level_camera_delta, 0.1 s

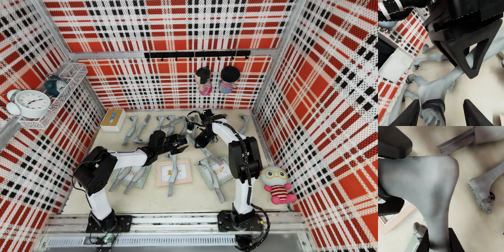R 37 775 499, -42 91 4, 54 22 81, 22. L -37 746 507, 77 37 52, 28 54 -79, 53. Camera 876, -1 77 64, 100 2 0

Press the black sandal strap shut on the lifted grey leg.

R500499500500500500481 L500494502502500498501
